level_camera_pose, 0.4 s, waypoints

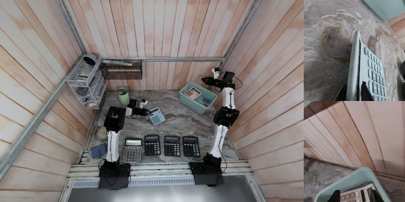R 458 638 764, -59 30 75, 78 44 43, 38. L -17 859 561, 90 41 15, 42 -70 -58, 17. Camera 893, 0 78 63, 100 0 0
R614659441441530575578544543038 L496715390590541515542430442017

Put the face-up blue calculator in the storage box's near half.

R614660441442531575579543543038 L495703391588543517545430444000
